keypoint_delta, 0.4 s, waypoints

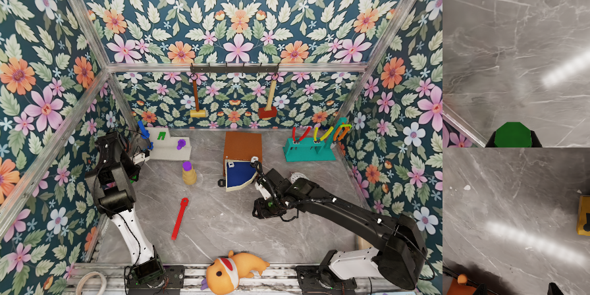R 143 767 312, -35 93 10, 92 32 25, 46. L -399 809 494, 4 100 -1, 83 -4 -55, 22. Camera 889, 0 77 64, 100 1 0

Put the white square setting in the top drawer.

R491470471455461470453497463 L556461472513496508547499480
